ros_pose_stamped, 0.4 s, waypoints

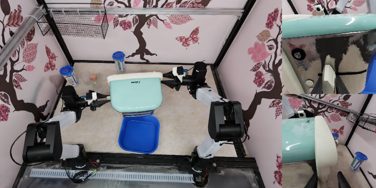R 361 -115 272, 8 100 -2, 96 -7 26, 32. L 264 165 220, 20 -98 -2, -91 -18 -37, 20. Camera -170 -23 890, 57 2 -82, 3 -100 -1
right_pose: {position: {x: 0.3608, y: -0.1151, z: 0.2723}, orientation: {x: -0.457, y: -0.551, z: -0.572, w: 0.402}}
right_gripper: {position: 0.0317}
left_pose: {position: {x: 0.2641, y: 0.1652, z: 0.2200}, orientation: {x: 0.457, y: -0.548, z: 0.617, w: 0.331}}
left_gripper: {position: 0.0203}

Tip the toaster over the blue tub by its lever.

right_pose: {position: {x: 0.3374, y: -0.1095, z: 0.2802}, orientation: {x: -0.379, y: -0.596, z: -0.601, w: 0.374}}
right_gripper: {position: 0.0000}
left_pose: {position: {x: 0.2572, y: 0.1678, z: 0.2123}, orientation: {x: 0.443, y: -0.560, z: 0.627, w: 0.313}}
left_gripper: {position: 0.0000}
